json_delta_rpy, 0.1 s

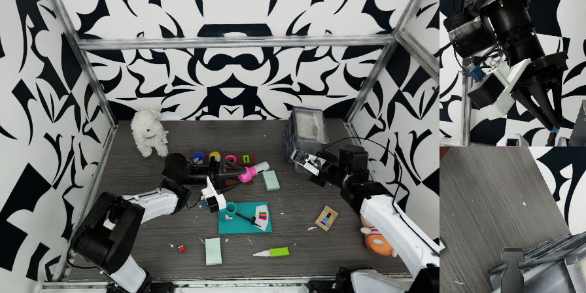R 356 -220 216, 77 38 -51, 64 -45 62, 12. L 263 0 271, -8 -99 7, -12 -7 -99, 40. Camera -124 68 889, 63 -1 -78, -1 -100 0

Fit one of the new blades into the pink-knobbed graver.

{"right": {"position": {"x": -7.1, "y": 8.5, "z": 4.8}, "rotation": {"roll": -3.3, "pitch": -6.0, "yaw": 4.7}, "grip": 0.00}, "left": {"grip": 0.00}}
